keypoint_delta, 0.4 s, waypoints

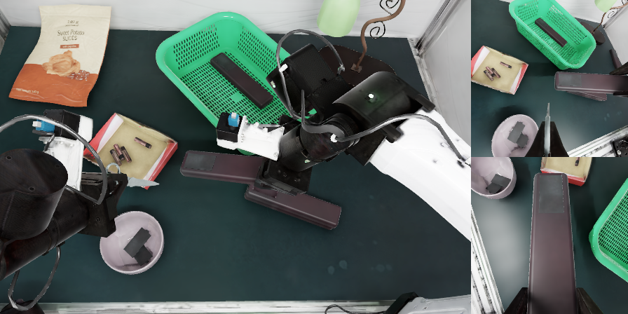R 74 516 251, -36 92 13, 24 -5 97, 46. L -141 462 200, 39 63 67, 92 -34 -20, 4. Camera 728, 4 88 47, 100 -5 0

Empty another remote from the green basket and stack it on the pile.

R469491453525503527496508438 L499507471489492515498493508
